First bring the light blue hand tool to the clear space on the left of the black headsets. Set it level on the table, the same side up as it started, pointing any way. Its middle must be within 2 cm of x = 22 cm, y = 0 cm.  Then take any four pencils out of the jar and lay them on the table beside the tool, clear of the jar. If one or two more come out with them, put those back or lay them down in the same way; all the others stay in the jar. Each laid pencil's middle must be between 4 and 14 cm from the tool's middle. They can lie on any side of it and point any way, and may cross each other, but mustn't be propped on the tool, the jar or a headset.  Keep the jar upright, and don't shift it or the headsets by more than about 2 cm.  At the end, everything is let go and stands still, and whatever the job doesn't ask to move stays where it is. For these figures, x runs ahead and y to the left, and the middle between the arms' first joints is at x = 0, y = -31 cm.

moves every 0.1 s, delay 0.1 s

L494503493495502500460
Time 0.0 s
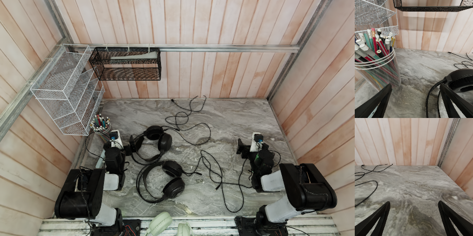C552 R589697367505522597600497496094 L427694367488521597599496513094

L488506486490504500460
L479508476484506501477
L478511469479509501500
L490516476481510501500
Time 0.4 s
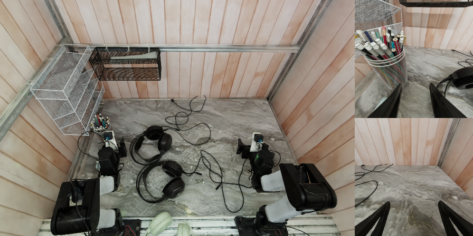C552 R589697367505522597600497496094 L420693363487528595599497515054

L494522475477513500500
L492522474475515500500
L492512479482512500500
L491509476482513500500
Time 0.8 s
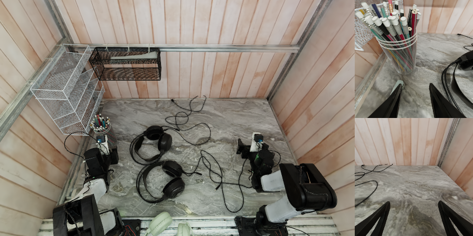C552 R589697367505522597600497496094 L412698355491548587599499511053

L494513473480515500500
L494509477483513500500
L494506478485512500500
L499507479485513499500
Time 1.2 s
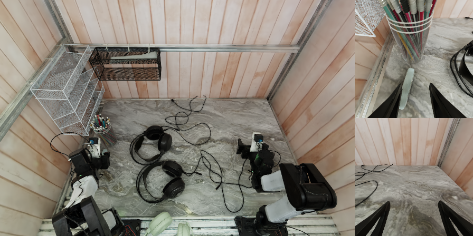C552 R589697367505522597600497496094 L406701348496562578600501504053

L497507480486512499500
L496506482488510499500
L502505487491509498500
L503504489493508498500
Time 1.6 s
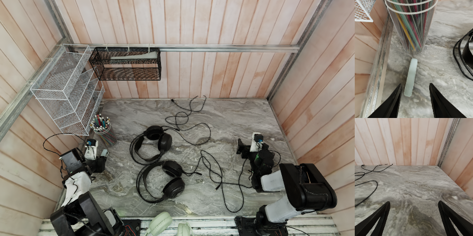C552 R589697367505522597600497496094 L403702343500571570600501498053

L503501492494507498500
L500499493495506499500
L499498494496506499500
L498499493496505499500
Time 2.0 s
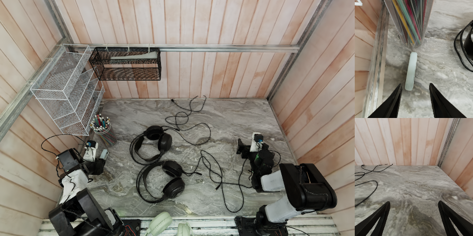C552 R589697367505522597600497496094 L402704340503577564600501493053

L499500493495505498500
L501499495496505498500
L502497497498504498500
L503497498500503498500
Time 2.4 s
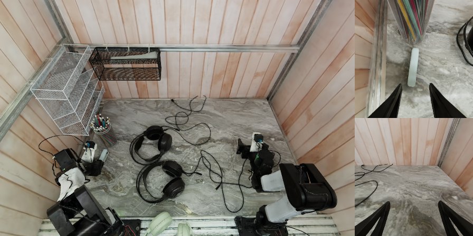C552 R589697367505522597600497496094 L400705338505580560600501491053

L503496499500503498500
L504496500501503498500
L504496501501503498500
L503496501
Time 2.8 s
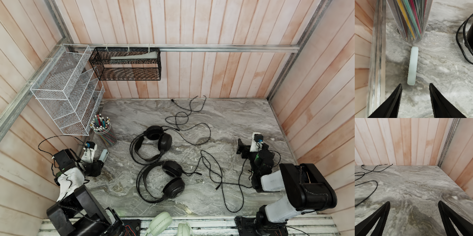C552 R589697367505522597600497496094 L400705338506580559599500490053

L502497501
L501498501
hold
hold
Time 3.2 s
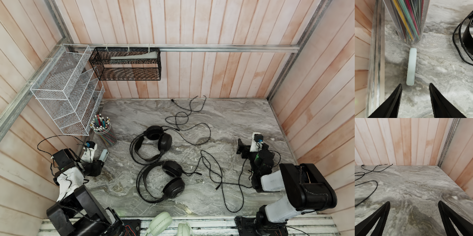C552 R589697367505522597600497496094 L401704338508580560599499488053

hold
hold
L496510509500502500500
L494518516500504500500
L492522520500506501500
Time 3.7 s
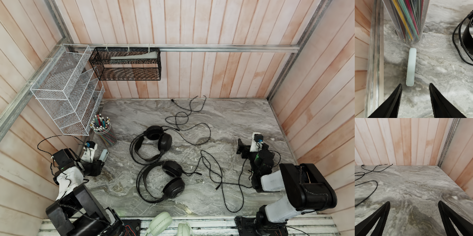C552 R589697367505522597600497496094 L401706338510580559599497488053

L492513519502505503500
L494506519504504504500
L497504518505503504500
L499507516504502503500
